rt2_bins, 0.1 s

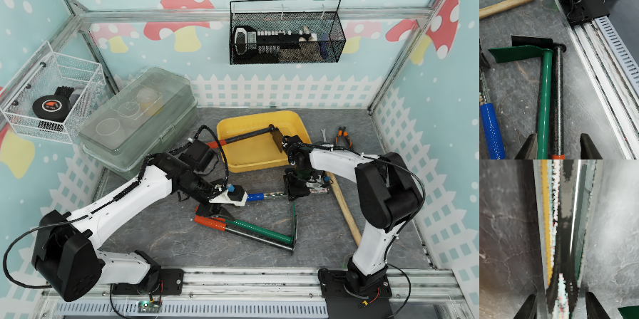R 293 -143 18, -2 12 -99, -99 -12 1, 37. L 154 57 172, -23 -70 -68, -96 29 2, 34. Camera -123 35 829, 57 0 -82, 1 -100 0

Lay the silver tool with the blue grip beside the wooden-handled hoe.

0 127 128 127 128 129 128 170 128 128 128 128 128 128 161
